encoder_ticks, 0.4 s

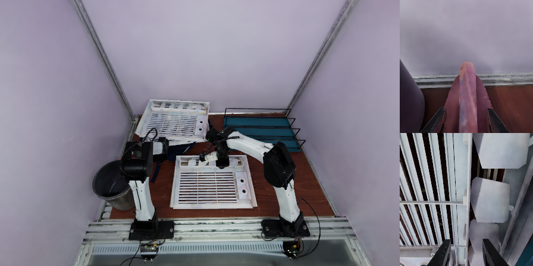R joints 42 122 100 -68 0 -49, 306 -35 63, -2 -1 -100, 100 0 -2, 35. L joints -3 118 64 -37 -73 -90, 340 450 68, 4 95 -30, 100 -4 -2, 42. Camera -116 77 861, 63 0 -78, -1 -100 -1
2527,3441,3189,1269,2049,1493,35,2016,3390,2778,1629,1219,1026,42

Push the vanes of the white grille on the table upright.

2527,3450,3149,1332,2048,1499,36,1979,3359,2844,1420,1211,894,42
